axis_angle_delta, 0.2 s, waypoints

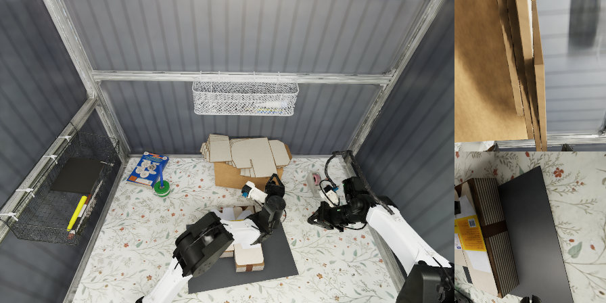R 309 -217 152, 23 57 -79, -12 -79 -60, 0. L 461 -96 176, 99 -14 -3, 1 -9 100, 41. Camera -84 62 902, 69 3 -72, 4 -100 0

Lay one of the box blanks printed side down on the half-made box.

right position: 0.0 0.0 0.0; rotation: 0.66 0.53 0.54 0.1
left position: 0.9 0.0 0.6; rotation: -0.92 -0.03 -0.38 5.5; gripper: 4.0
